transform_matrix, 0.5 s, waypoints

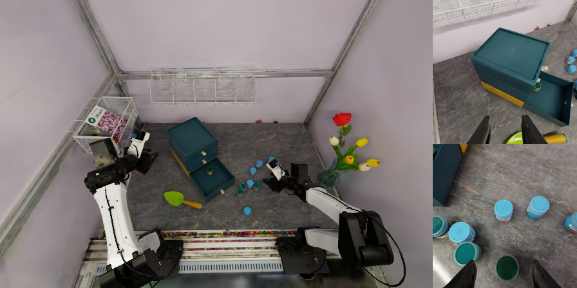R 298 -212 82, 58 48 -66, 64 -77 -1, 53. L 281 306 330, 75 -42 -51, -48 -88 1, 34. Camera -126 70 891, 62 -2 -78, -2 -100 1
right matrix: 0.513 0.635 0.577 0.298 0.417 -0.772 0.479 -0.212 0.750 -0.005 -0.661 0.082; gripper: 0.053
left matrix: 0.446 -0.482 0.754 0.281 -0.238 -0.876 -0.419 0.306 0.863 0.008 -0.505 0.330; gripper: 0.034

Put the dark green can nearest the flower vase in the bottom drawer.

right matrix: 0.510 0.631 0.584 0.304 0.416 -0.776 0.475 -0.215 0.753 0.001 -0.658 0.035; gripper: 0.054
left matrix: 0.446 -0.482 0.754 0.281 -0.238 -0.876 -0.419 0.306 0.863 0.008 -0.505 0.331
